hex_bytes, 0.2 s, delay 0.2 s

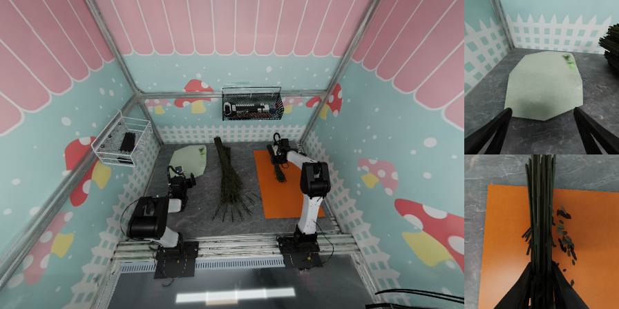R 313 829 647, -5 88 46, 99 0 10, 28. L -287 800 498, -19 38 91, 98 -1 21, 93. Camera 884, 1 76 65, 100 -2 0

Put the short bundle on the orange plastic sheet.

7BC93A7CF7F07FB824FFF800800800800800800000
